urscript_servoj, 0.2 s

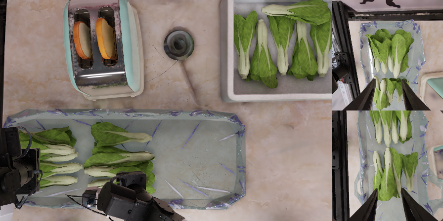R joints 64 116 101 -48 -3 -24, 208 148 138, 15 44 -89, 99 -5 14, 49. L joints 8 88 80 -82 -11 -82, 255 374 174, -1 20 -98, 100 1 -1, 56. Camera 366 10 953, 4 3 -100, 0 -100 -3
servoj([1.1200, 2.0163, 1.7545, -0.8315, -0.0566, -0.4258]) # right
rq_move(122) # right
servoj([0.1386, 1.5282, 1.3989, -1.4304, -0.1884, -1.4276]) # left
rq_move(104) # left

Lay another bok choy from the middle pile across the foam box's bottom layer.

servoj([1.1272, 2.1679, 1.7514, -0.6736, -0.0521, -0.4173]) # right
rq_move(131) # right
rq_move(105) # left
